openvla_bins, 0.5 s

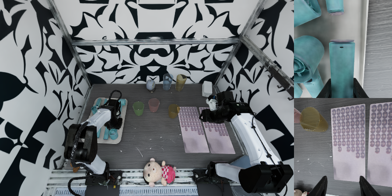R 339 118 774, -18 29 94, 98 11 15, 49. L -213 196 908, -3 52 85, 99 11 -3, 31. Camera 887, 0 -62 -78

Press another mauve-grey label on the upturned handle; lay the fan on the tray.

128 128 128 128 128 128 141 128 139 138 126 129 127 54
